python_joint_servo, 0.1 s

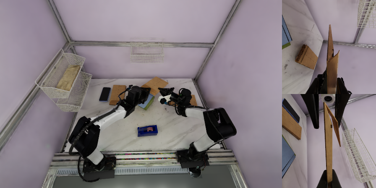R joints 10 91 40 54 -39 -73, 406 -123 239, 65 76 1, 20 -19 96, 5. L joints -41 94 66 11 2 -88, 383 -38 257, 70 -65 -30, 21 -21 96, 28. Camera -115 77 875, 61 -8 -79, -9 -100 3
right.servo_j([0.171, 1.596, 0.692, 0.940, -0.687, -1.270])
right.gripper.move(0.005)
left.servo_j([-0.716, 1.642, 1.149, 0.192, 0.027, -1.540])
left.gripper.move(0.028)

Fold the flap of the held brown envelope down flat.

right.servo_j([0.171, 1.596, 0.692, 0.940, -0.687, -1.271])
right.gripper.move(0.000)
left.servo_j([-0.719, 1.651, 1.157, 0.207, 0.024, -1.543])
left.gripper.move(0.021)
